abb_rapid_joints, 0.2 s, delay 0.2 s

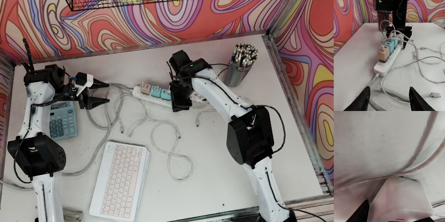R joints 20 147 126 -64 -16 114, 467 -83 15, 0 29 -96, -100 5 2, 59. L joints 2 167 157 -93 75 103, 510 163 94, -1 -97 -26, -100 2 0, 57. Camera 149 -10 792, 35 -5 -94, -15 -99 0
T_ROB_R: MoveAbsJ [20.4,146.7,126.3,-64.2,-16.2,114.0], vmax, fine, tool0;
T_ROB_R: g_MoveTo 59.4;
T_ROB_L: MoveAbsJ [1.6,166.9,157.4,-92.9,74.8,103.1], vmax, fine, tool0;
T_ROB_L: g_MoveTo 56.7;

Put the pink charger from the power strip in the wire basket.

T_ROB_R: MoveAbsJ [20.9,148.1,127.7,-64.5,-15.4,114.4], vmax, fine, tool0;
T_ROB_R: g_MoveTo 0.0;
T_ROB_L: MoveAbsJ [1.6,167.2,158.2,-94.0,74.7,102.9], vmax, fine, tool0;
T_ROB_L: g_MoveTo 56.6;
